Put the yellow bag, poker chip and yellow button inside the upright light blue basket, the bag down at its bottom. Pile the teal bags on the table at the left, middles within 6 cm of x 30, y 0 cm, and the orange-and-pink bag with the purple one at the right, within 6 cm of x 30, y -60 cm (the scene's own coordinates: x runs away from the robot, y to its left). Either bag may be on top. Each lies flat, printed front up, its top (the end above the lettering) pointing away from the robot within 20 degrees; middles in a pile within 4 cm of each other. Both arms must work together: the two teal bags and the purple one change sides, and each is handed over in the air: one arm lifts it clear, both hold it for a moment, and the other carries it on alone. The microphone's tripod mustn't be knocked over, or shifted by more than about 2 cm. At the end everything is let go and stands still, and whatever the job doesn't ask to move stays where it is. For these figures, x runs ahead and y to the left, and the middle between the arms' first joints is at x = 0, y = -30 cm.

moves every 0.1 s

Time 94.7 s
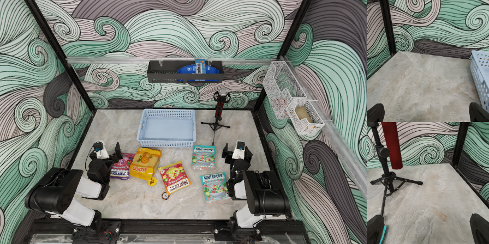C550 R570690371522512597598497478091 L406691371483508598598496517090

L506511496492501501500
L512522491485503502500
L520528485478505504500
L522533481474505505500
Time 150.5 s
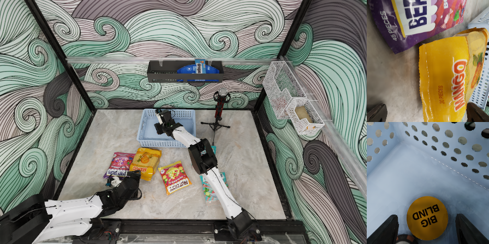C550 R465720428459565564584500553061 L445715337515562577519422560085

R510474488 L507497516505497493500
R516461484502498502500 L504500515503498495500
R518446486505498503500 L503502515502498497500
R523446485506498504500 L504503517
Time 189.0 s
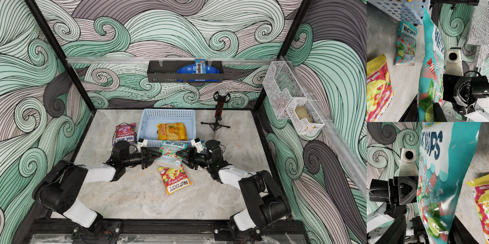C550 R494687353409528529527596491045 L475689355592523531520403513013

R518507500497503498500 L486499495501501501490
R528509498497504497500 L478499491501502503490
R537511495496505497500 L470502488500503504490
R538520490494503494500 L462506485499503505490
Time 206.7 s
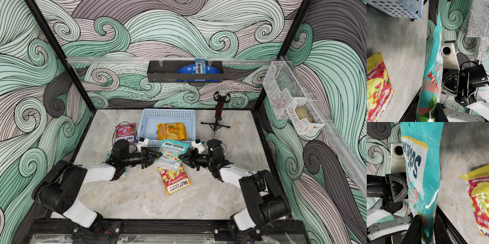C550 R496689352408531524529595488013 L476688354594522527521402507015

R499498500
R499498500
R499498500
R499498500
R499498500
R499498500
R499498500
R500498500501499500534
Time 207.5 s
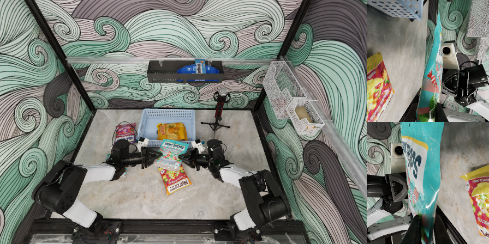C550 R496689352408531524529595488016 L476688354594522527521402506015

R500498499501499500534 L499501499
R506499498501499500526 L494504496499501502490
R514501499 L489504494499502503487
R525502496497502499500 L480505491499503504487
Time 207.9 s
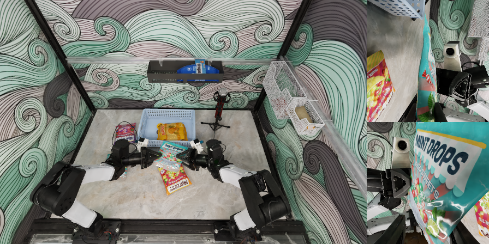C550 R495688350407529521528596494046 L475688353594524526522403508013

R534502494496503499500 L472507488498504506487
R530504496503502496500 L463508487498503506490
R520511494507499493500 L460503486499503505490
R511520492509497490500 L458498486502503504490
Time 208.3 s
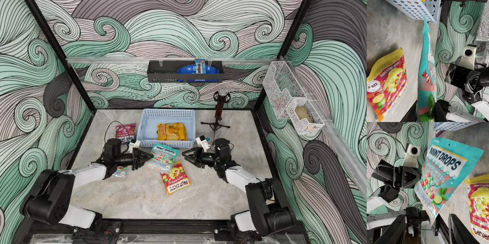C550 R502684351407526525529595509046 L463690352591532527529405513013

R510522493511497489500 L459497486502504503490
R510520494513497489500 L460497486502504503490
R510519495515498489500 L461494487503504502490
R510518495515498489500 L461492487504503501490
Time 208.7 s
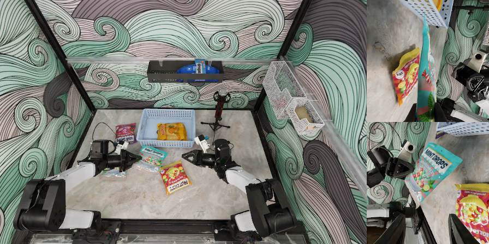C550 R502684350407527525534588532046 L448692350587539530535408516013

R510518496516499488500 L462491485505503500490
R509517498517499488500 L462492484504502499490
R509518498517499488500 L463492484504502499490
R509518498517499488500 L464492485504502498490
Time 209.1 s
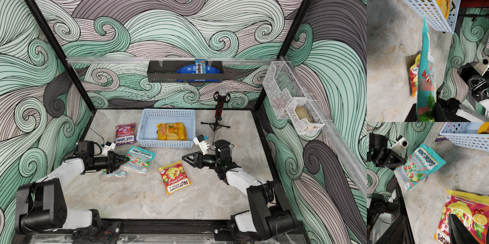C550 R502684350408528527538574555046 L434691348584543534540410516013

R509518498517499488500 L465495485504501498490
R508516498518499488507 L465497485503501497490
R508515498518499488507 L466497486503500496490
R508516498518499488507 L465498489503499496490
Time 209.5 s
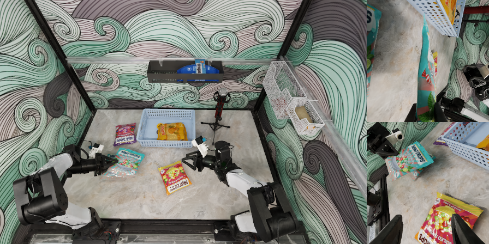C550 R502685350409528529540554574053 L420692346581545537542411516013

R508516498518499488500 L465500491502499496490
R508516498518499488505 L465503495502498496490
R508516498518499488500 L466506499502497496490
R508516499518499488505 L469509505503495495490
